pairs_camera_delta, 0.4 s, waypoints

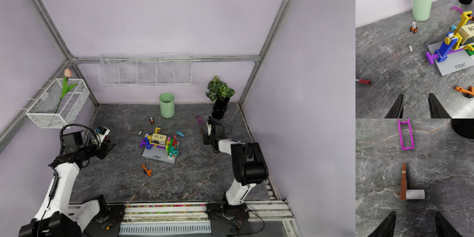R 202 118 992, -9 -4 100, 99 -10 8, 56. L -350 133 789, 40 -13 91, 86 40 -32, 31. Camera 878, 0 -63 -77

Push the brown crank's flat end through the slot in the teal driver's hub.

R: position x=-4 y=-7 z=+1 rotation rx=+2.8 ry=-1.4 rz=-0.3 grip=+1 | L: position x=+0 y=+0 z=+0 rotation rx=+0.1 ry=+0.0 rz=+0.1 grip=+1
